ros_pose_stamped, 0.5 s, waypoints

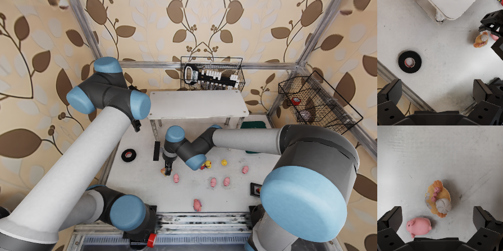R 247 192 104, -1 21 -98, 100 5 0, 85. L 330 337 343, -1 0 -100, -68 -73 1, 85. Camera -132 81 880, 65 -1 -76, 0 -100 1
right_pose: {position: {x: 0.2467, y: 0.1917, z: 0.1040}, orientation: {x: -0.683, y: -0.722, z: -0.075, w: 0.076}}
right_gripper: {position: 0.0849}
left_pose: {position: {x: 0.3296, y: 0.3374, z: 0.3429}, orientation: {x: 0.930, y: -0.368, z: -0.006, w: 0.003}}
left_gripper: {position: 0.0849}

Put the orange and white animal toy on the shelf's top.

left_pose: {position: {x: 0.3240, y: 0.4327, z: 0.4058}, orientation: {x: 0.930, y: -0.367, z: -0.006, w: 0.003}}
